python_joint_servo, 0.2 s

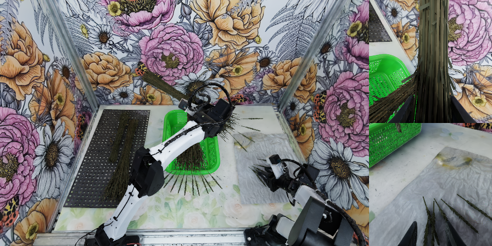R joints -37 66 18 -9 -49 -51, 251 -337 69, 75 38 -55, 47 -88 2, 37. L joints -50 135 135 -42 -64 -90, 475 -32 273, 90 32 -28, 42 -51 75, 46. Camera -134 60 865, 65 -5 -76, -6 -100 2
right.servo_j([-0.654, 1.144, 0.316, -0.161, -0.858, -0.884])
right.gripper.move(0.037)
left.servo_j([-0.881, 2.355, 2.358, -0.734, -1.121, -1.568])
left.gripper.move(0.046)

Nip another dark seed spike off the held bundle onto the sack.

right.servo_j([-0.581, 1.124, 0.382, -0.264, -0.863, -0.905])
right.gripper.move(0.038)
left.servo_j([-0.871, 2.361, 2.366, -0.744, -1.118, -1.577])
left.gripper.move(0.003)
